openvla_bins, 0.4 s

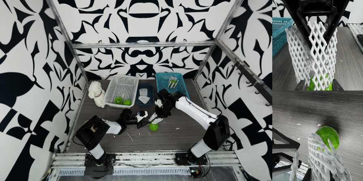R 151 190 815, -33 64 69, 93 10 35, 21. L 93 213 829, 97 2 23, 14 76 -63, 34. Camera 907, 0 -63 -78

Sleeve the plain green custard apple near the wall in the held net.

128 128 128 128 128 128 58 128 127 128 128 127 128 82
